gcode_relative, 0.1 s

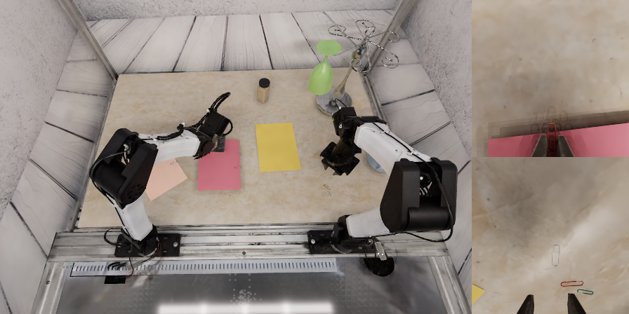R 227 -303 60, -2 -1 -100, -71 -70 2, 29. L 370 106 29, 56 -1 -83, -8 -100 -5, 7. Camera -122 9 825, 47 1 -88, -1 -100 -2

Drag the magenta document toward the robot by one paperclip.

T1 G91 G1 X0.0 Y0.0 Z0.0 A0.0 B0.0 C0.0 S29.2
T2 G91 G1 X-13.7 Y-4.5 Z-0.5 A0.2 B0.2 C-0.3 S1.4
